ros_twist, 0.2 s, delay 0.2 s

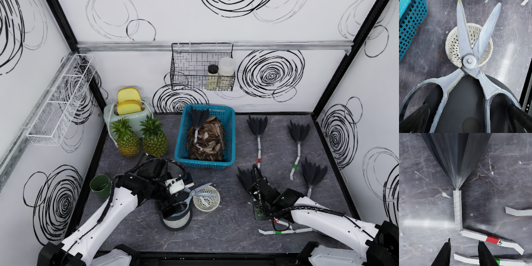R 188 -184 63, 30 -1 -96, 6 -100 3, 35. L 211 142 148, 18 -50 -85, -94 -34 0, 93. Camera -123 60 929, 63 0 -78, -1 -100 0

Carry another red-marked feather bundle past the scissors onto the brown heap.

right_twist: {linear: {x: 0.021, y: 0.006, z: -0.044}, angular: {x: 0.03, y: -0.01, z: 0.01}}
right_gripper: {position: 0.036}
left_twist: {linear: {x: 0.000, y: 0.000, z: 0.000}, angular: {x: 0.00, y: 0.00, z: 0.00}}
left_gripper: {position: 0.094}
